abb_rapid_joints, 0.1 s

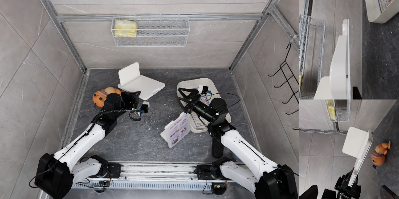R joints 22 61 34 24 -26 86, 308 -100 301, 66 75 -4, 2 -7 -100, 81. L joints -26 65 41 9 10 78, 337 105 265, 77 -58 -26, -36 -6 -93, 14. Camera -104 28 932, 52 3 -85, 2 -100 -2
T_ROB_R: MoveAbsJ [22.3,60.6,34.0,24.1,-26.2,85.8], vmax, fine, tool0;
T_ROB_R: g_MoveTo 80.8;
T_ROB_L: MoveAbsJ [-26.0,65.3,40.6,8.8,10.5,78.1], vmax, fine, tool0;
T_ROB_L: g_MoveTo 13.8;

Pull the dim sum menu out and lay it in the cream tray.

T_ROB_R: MoveAbsJ [24.2,62.6,36.1,28.4,-24.9,88.0], vmax, fine, tool0;
T_ROB_R: g_MoveTo 79.7;
T_ROB_L: MoveAbsJ [-26.5,64.2,42.2,11.8,9.9,81.2], vmax, fine, tool0;
T_ROB_L: g_MoveTo 0.0;
